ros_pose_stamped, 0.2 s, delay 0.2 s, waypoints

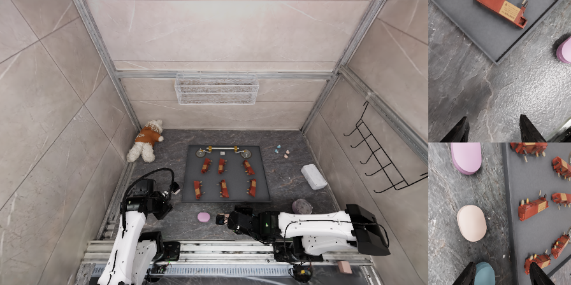R 131 -38 108, 55 29 -78, 83 -9 55, 56. L 170 271 109, 35 -27 -90, -71 -71 -7, 52. Camera -121 62 902, 64 0 -77, 0 -100 1
right_pose: {position: {x: 0.1309, y: -0.0381, z: 0.1081}, orientation: {x: 0.668, y: 0.667, z: 0.316, w: 0.096}}
right_gripper: {position: 0.0558}
left_pose: {position: {x: 0.1698, y: 0.2706, z: 0.1092}, orientation: {x: 0.897, y: -0.380, z: 0.217, w: 0.056}}
left_gripper: {position: 0.0517}

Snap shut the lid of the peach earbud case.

right_pose: {position: {x: 0.1299, y: -0.0370, z: 0.1070}, orientation: {x: 0.667, y: 0.669, z: 0.317, w: 0.082}}
right_gripper: {position: 0.0560}
left_pose: {position: {x: 0.1702, y: 0.2705, z: 0.1096}, orientation: {x: 0.897, y: -0.380, z: 0.218, w: 0.052}}
left_gripper: {position: 0.0525}
